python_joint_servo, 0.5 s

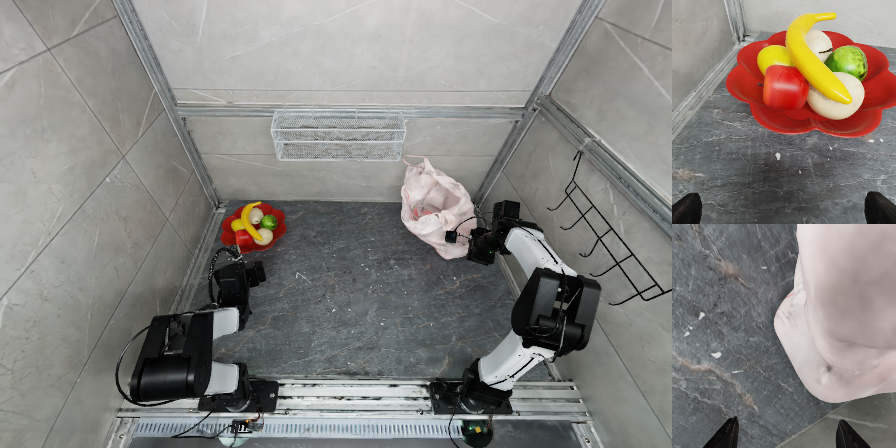R joints -15 98 76 -44 -8 -88, 399 -392 136, 41 3 -91, 88 -28 39, 57. L joints 4 80 16 38 -11 -4, 356 361 102, 87 25 -43, 27 -96 0, 93. Camera -116 54 872, 65 0 -76, 0 -100 1
right.servo_j([-0.269, 1.719, 1.324, -0.765, -0.145, -1.540])
right.gripper.move(0.057)
left.servo_j([0.071, 1.394, 0.283, 0.662, -0.185, -0.076])
left.gripper.move(0.093)

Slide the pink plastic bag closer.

right.servo_j([-0.214, 1.919, 1.592, -1.016, 0.058, -1.834])
right.gripper.move(0.056)
